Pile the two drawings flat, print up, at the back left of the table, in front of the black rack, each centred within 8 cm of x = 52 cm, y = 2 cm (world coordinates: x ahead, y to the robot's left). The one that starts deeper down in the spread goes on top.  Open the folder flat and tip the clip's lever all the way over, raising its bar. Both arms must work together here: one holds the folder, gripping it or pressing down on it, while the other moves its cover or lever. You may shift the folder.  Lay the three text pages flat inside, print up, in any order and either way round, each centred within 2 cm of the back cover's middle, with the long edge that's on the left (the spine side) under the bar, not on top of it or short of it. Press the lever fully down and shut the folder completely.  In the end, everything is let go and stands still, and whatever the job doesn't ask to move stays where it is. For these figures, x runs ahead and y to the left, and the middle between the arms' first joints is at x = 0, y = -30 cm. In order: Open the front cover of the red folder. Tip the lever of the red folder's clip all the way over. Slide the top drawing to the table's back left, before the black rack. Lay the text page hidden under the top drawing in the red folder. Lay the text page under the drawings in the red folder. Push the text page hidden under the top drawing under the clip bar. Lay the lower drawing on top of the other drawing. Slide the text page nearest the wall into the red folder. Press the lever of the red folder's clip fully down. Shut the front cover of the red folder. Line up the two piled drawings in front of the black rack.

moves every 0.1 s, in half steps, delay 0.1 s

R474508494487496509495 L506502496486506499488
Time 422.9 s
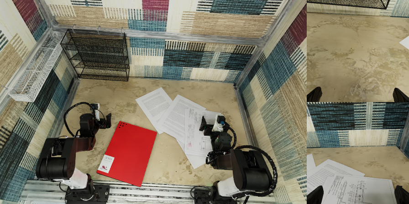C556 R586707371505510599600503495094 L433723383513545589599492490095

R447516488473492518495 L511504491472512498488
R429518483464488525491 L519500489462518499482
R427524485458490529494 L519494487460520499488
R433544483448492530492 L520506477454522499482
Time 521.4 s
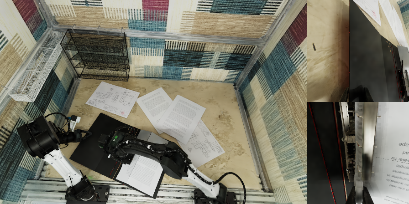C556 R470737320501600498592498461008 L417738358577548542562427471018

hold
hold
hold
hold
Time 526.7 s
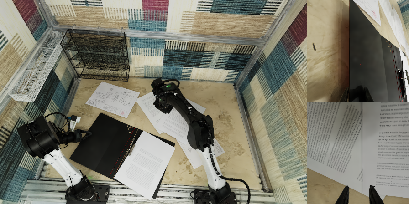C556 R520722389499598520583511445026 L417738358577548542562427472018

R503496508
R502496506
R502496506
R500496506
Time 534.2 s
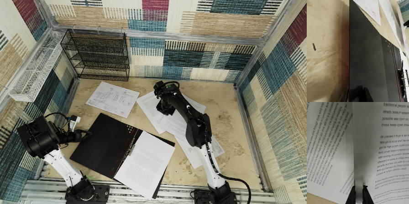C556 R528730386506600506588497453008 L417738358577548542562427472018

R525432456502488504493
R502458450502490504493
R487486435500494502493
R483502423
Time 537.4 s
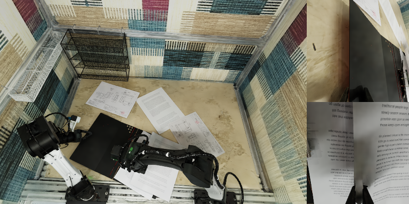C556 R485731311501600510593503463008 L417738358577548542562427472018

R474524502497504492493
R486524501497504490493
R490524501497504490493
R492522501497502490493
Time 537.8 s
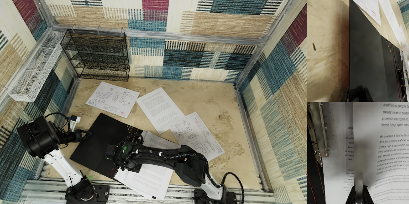C556 R481732313501600510593503462008 L417738358577548542562427472018

R494522500497502490493
R494522500497502490493
R494522500497502490493
R498522500497502490493
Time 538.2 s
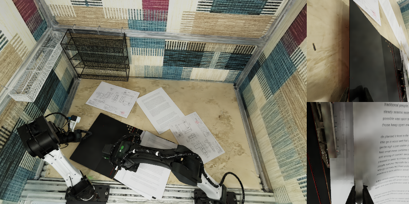C556 R477733314501600510593503462008 L417738358577548542562427472018

R504520498497502490493
R510518497497502490493
R510518495497502490493
R510518497497502490493
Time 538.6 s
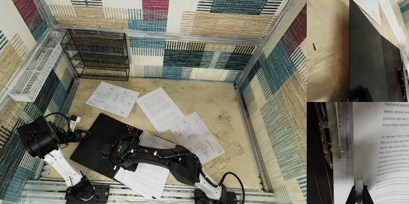C556 R477734314501600509593502462008 L417738358577548542562427472018

R508516497497502492493
R508510497
R504502498
hold
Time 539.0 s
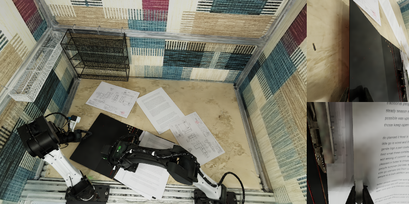C556 R478736313505600508592499462008 L417738358577548542562427472018

hold
hold
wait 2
R486502505
R477502510
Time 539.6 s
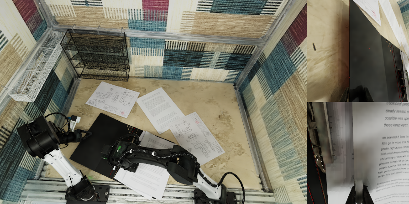C556 R478736313505600508592498461008 L417738358577548542562427472018

R473504512
R486508507
R500514502
R504516500
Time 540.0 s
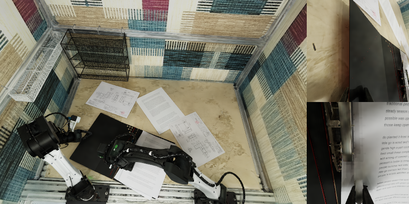C556 R473736315504600509592500461008 L417738358577548542562427472018

R502518502
R502524502
R502526502
R500526502
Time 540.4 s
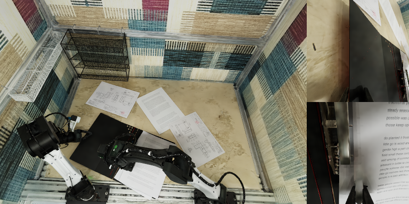C556 R473737315505600508592499461008 L417738358577548542562427472018

R502522502
R504520502
R504518502
R504516500
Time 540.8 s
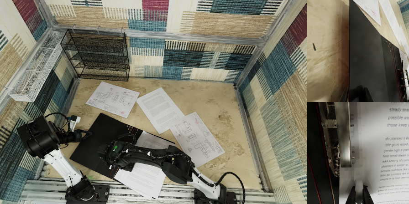C556 R473739315504600509592499461008 L417738358577548542562427472018

R504514500
R504514500
R504512502
R504510500
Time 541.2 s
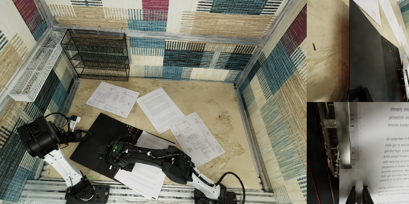C556 R473739315504600509592500461008 L417738358577548542562427472018

R504510498
R504510498
R502508498
R504508498
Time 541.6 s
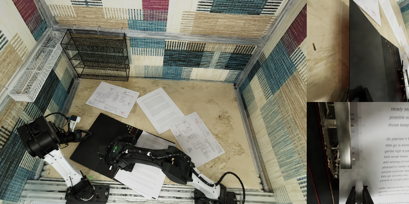C556 R473739315504599510592500462008 L417738358577548542562427472018

R504508498
R504508498
R504508496
R504508498
R504508498
R508508495498494498493
R512508493498490498493
R515508491498484498493
R519508491498480498493
R519508491496484496493
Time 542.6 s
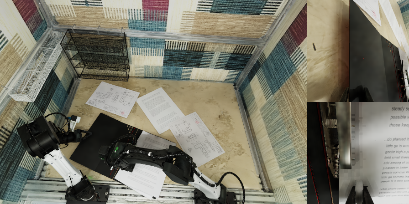C556 R473739315502599511594502465008 L417738358577548542562427472018

R517508491496488494493
R515508491495492492493
R515508489495492492493
R515508491495494492493
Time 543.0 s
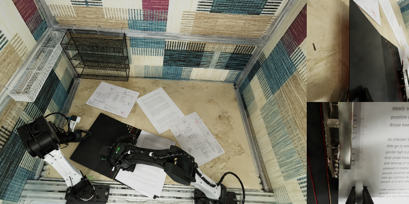C556 R474739315501599511595503468008 L417738358577548542562427472018

R515508491495494492493
R515508491493494492493
R515508491495494492493
R515508491496494494493
R515508491496494494493
R515508491496496494493
R513508491493496492493
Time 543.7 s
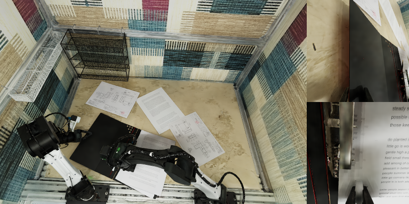C556 R474739315501599511595503469008 L417738358577548542562427472018

R513506491493496492493
R513506491493496492493
R513506491493496492493
R513506491493498492493
R513506489493498492493
